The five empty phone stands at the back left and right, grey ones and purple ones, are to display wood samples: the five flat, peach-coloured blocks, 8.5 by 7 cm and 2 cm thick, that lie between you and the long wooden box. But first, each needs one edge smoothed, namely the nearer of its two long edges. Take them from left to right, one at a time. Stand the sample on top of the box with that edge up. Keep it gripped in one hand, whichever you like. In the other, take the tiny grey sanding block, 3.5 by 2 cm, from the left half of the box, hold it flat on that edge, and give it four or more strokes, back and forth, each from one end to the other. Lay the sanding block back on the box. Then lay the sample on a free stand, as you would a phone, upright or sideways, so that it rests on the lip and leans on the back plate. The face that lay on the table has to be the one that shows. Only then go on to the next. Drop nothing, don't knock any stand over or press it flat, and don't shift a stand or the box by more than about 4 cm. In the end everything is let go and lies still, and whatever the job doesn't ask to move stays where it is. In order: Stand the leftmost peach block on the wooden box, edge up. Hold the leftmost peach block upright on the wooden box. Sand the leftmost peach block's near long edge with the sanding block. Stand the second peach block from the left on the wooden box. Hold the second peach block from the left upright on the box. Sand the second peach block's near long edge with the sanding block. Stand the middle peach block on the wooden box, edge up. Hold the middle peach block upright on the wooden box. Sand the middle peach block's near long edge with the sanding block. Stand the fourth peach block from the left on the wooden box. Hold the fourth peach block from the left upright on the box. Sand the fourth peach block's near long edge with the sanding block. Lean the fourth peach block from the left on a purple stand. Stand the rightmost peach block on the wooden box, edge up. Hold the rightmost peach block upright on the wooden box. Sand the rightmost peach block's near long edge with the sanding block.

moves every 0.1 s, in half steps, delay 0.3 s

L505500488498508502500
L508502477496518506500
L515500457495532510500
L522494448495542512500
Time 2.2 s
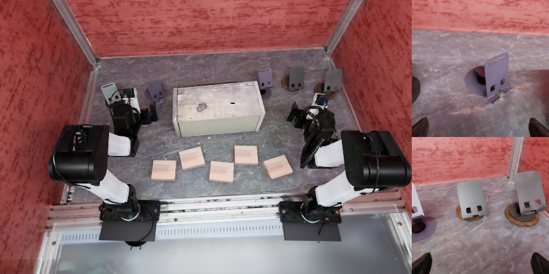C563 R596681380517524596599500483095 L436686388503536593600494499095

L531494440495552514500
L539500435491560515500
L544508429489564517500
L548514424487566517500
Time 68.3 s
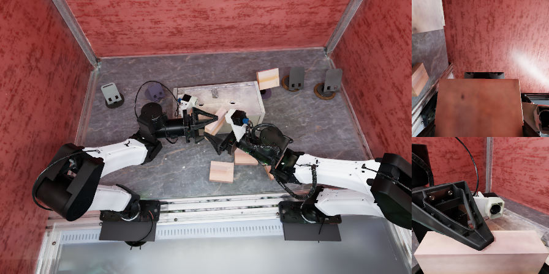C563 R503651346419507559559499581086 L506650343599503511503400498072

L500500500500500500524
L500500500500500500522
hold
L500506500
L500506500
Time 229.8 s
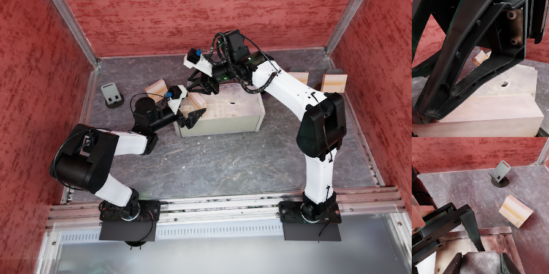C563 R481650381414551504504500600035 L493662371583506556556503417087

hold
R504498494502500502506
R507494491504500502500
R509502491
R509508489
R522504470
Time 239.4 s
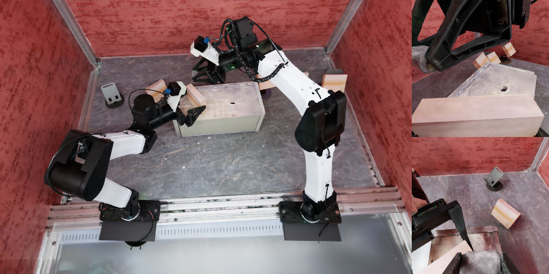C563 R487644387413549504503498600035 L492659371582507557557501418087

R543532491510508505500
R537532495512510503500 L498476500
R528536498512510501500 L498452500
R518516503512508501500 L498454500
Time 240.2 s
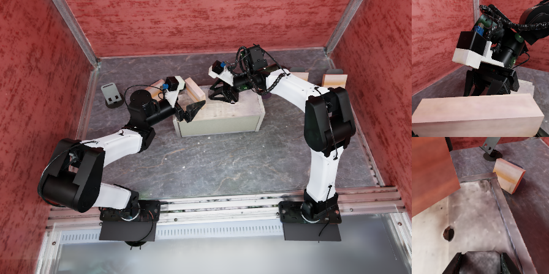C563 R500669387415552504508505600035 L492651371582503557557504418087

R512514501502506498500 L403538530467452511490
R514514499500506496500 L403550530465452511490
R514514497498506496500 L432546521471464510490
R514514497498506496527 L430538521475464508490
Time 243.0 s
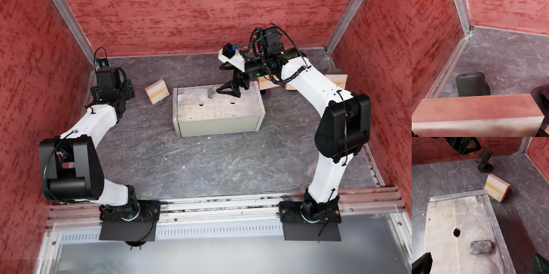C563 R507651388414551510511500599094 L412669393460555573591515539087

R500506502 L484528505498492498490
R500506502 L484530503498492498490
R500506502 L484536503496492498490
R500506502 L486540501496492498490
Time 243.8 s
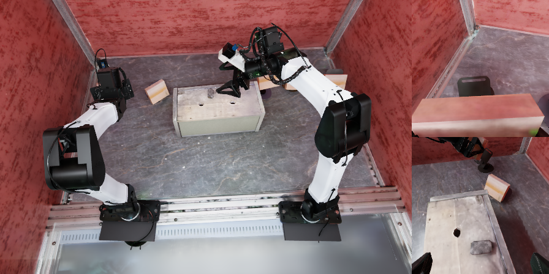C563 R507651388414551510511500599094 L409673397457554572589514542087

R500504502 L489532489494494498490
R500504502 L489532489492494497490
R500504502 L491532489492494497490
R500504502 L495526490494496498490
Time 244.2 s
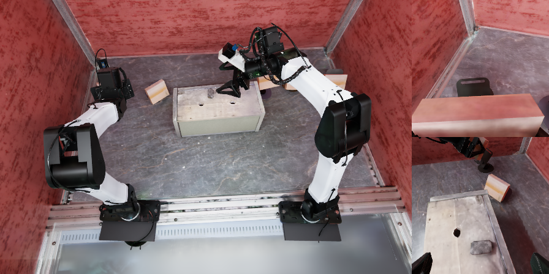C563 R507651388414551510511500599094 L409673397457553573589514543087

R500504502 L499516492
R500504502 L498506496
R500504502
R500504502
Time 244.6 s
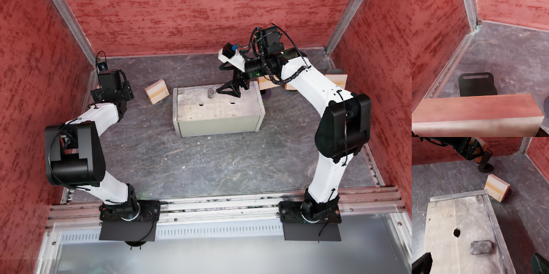C563 R507651388414551510511500599094 L408677396456556570588514544087

R502504502
R502504502
R500504502 L495506510496500500490
L488512519494500498490
L477520536490498495490
L472518552491498493490
L482506545494502494490
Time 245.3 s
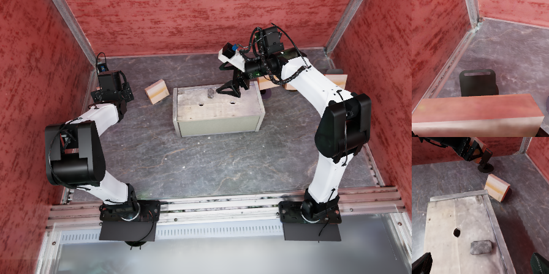C563 R507651388414551510511500599094 L407678396455557569588515545087

L489512537495504492490
L494516530491504489490
L493518532491504489490
L498518524491504489490
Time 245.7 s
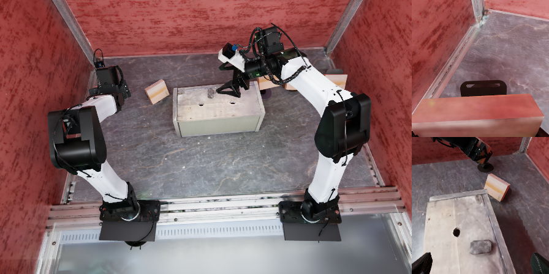C563 R507651388415551510511500599094 L402683401454561564587516547087

L503518516491504491490
L507510511495504492490
L507506511496504494490
L507502509496504494490
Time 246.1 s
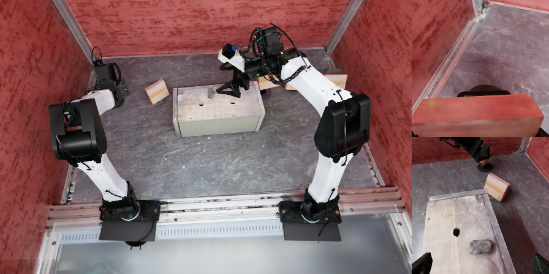C563 R507651388415551510512500599094 L399687404456566561587515547087

L507504509496504494490
L507504509496504494490
L508506505497504492490
L508506505495502492490
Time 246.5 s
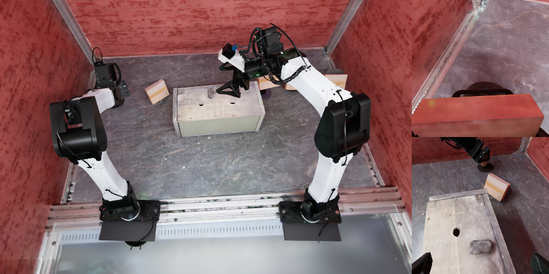C563 R507651388415551510512500599094 L399689404457569559587515546087

L508506505495502492490
L510510503494502494490
L510508501494504494490
L510508501494504494490
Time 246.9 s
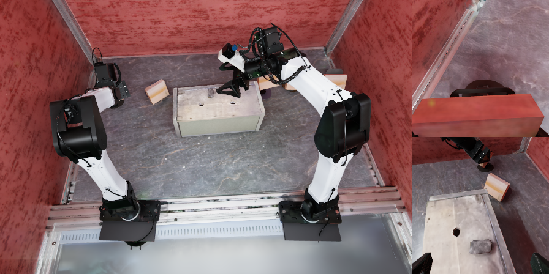C563 R507651388415551510512500599094 L399690404458570558588515546087

L510508501494504494490
L510508501494504494490
L510506501496504494490
L510506501496504496490
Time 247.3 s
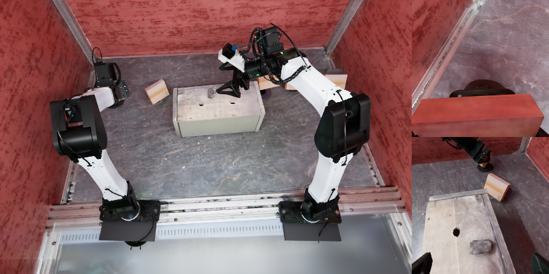C563 R507651388415551510512500599094 L399690404458571557588514546087

L508506501496504496490
L508506501
L506506498
L504504498
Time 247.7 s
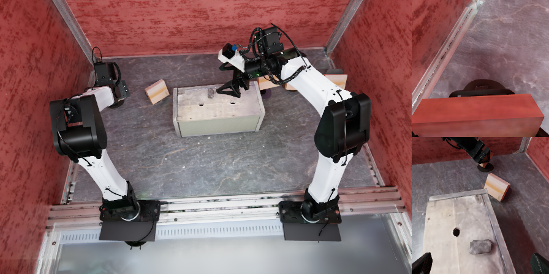C563 R507651388415551510512500599094 L399691404459572557588514546087

L504504498
L502502498
hold
hold
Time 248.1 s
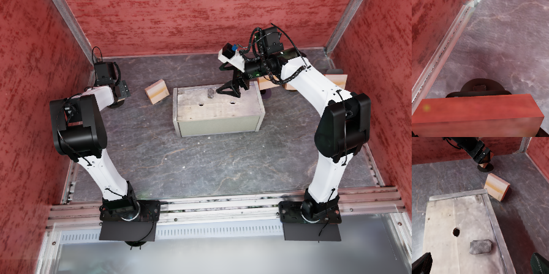C563 R507651388415551510512500599094 L400691405460572556588513545087

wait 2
L500502498498500500514
L500502498500500500510
L500502498500500500509
L498498502
L498496504
L498496502
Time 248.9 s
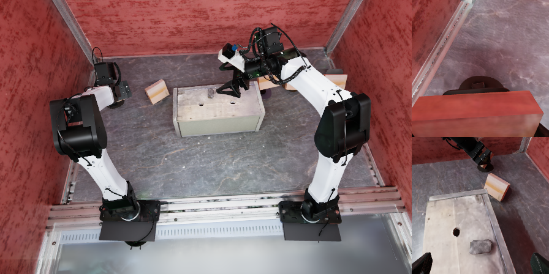C563 R507651388415551510512500599094 L401692404462574556589513544094

L498496502
L498496502
L502488496504498502500
L507478489506498504500
L514464473509500507500
L521446460515498509500
L526428456525500512500
L525422458531498514500
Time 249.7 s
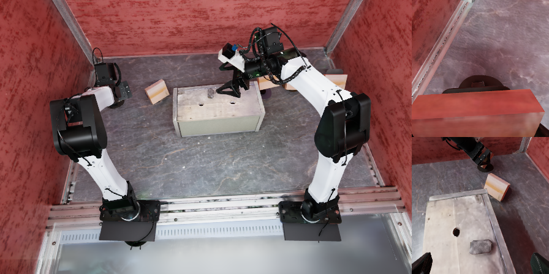C563 R507651388415551510512500599094 L401692403462574556589513544095

L514442475525496512500
L501460490517496509500
L494472504512494505500
L492482499508496503500
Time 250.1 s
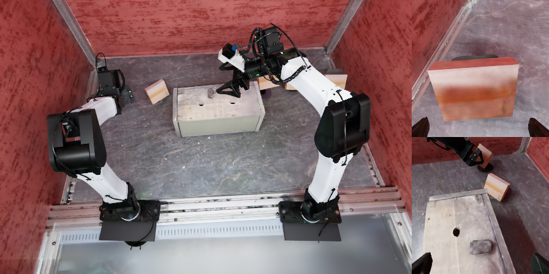C563 R507651388415551510512500599094 L406686395460568562589514543095

L494484498506496502500
L494484498506496502500
L498486498506498502500
L498486498
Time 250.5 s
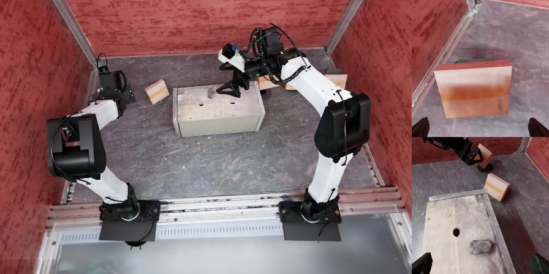C563 R507651388415551510512500599094 L407684395458564564589514544095

L498490500
L500496500
hold
hold
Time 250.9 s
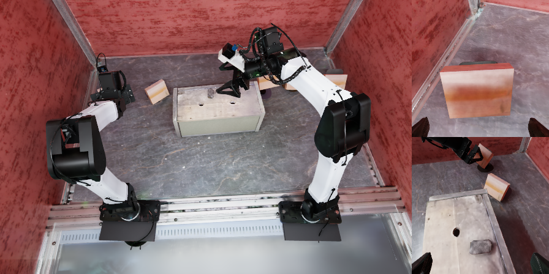C563 R507651388415551510512500599094 L406682395457563565588514545095

hold
hold
hold
hold
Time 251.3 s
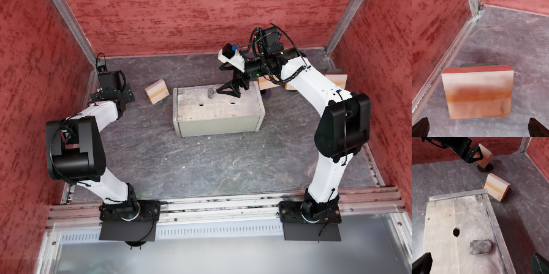C563 R507651388415551510512500599094 L406682395457562565588514545095

hold
hold
hold
hold
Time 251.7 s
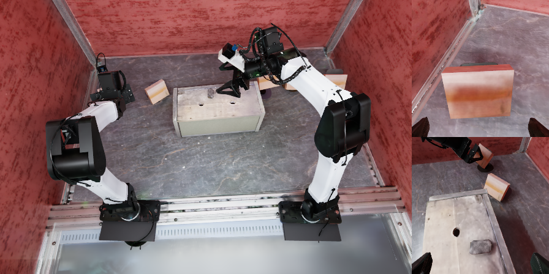C563 R507651388415551510512500599094 L406682395457562565588514545095

hold
hold
hold
hold
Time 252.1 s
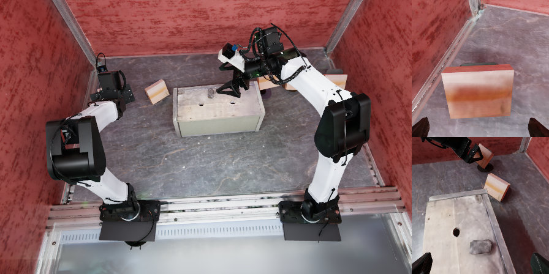C563 R507651388415551510512500599094 L406682395457562565588514545095

done
